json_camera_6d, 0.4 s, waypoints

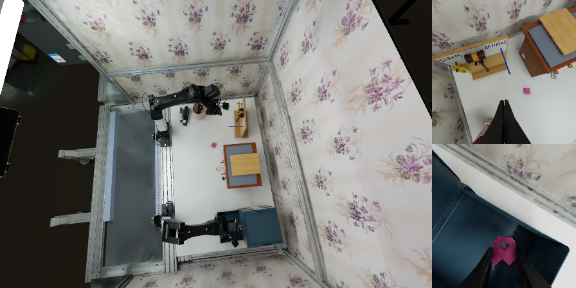R 79 567 1107, 27 64 72, -80 57 -20, 33. L 26 -190 1083, 58 39 71, -30 92 -26, 0. Camera 1279, 0 -27 -96
{"right": {"position": [0.079, 0.567, 1.107], "rotation": [0.539, 0.518, -0.664, -0.796, 0.570, -0.202], "gripper": 0.033}, "left": {"position": [0.026, -0.190, 1.083], "rotation": [0.754, 0.061, -0.654, -0.301, 0.917, -0.262], "gripper": 0.000}}

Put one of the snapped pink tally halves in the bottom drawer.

{"right": {"position": [0.091, 0.565, 1.121], "rotation": [0.535, 0.516, -0.670, -0.783, 0.601, -0.162], "gripper": 0.022}, "left": {"position": [0.026, -0.191, 1.083], "rotation": [0.754, 0.058, -0.654, -0.298, 0.918, -0.261], "gripper": 0.000}}
